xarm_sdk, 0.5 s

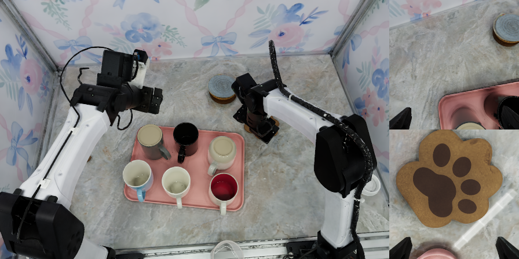R 391 -170 50, 11 -16 -98, -76 -66 2, 92. L 437 177 222, 59 -21 -78, -34 -94 0, 93. Camera -1 58 834, 46 -3 -89, -7 -100 0
right.set_servo_cartesian([391.3, -170.1, 50.1, 178.7, -11.4, -48.8])
right.set_gripper_position(844)
left.set_servo_cartesian([437.0, 176.5, 221.6, -179.9, -38.5, -20.0])
left.set_gripper_position(850)

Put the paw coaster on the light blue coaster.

right.set_servo_cartesian([389.4, -166.0, 23.3, 179.6, -11.7, -49.1])
right.set_gripper_position(850)
left.set_servo_cartesian([437.0, 176.5, 221.7, -179.9, -38.5, -20.0])
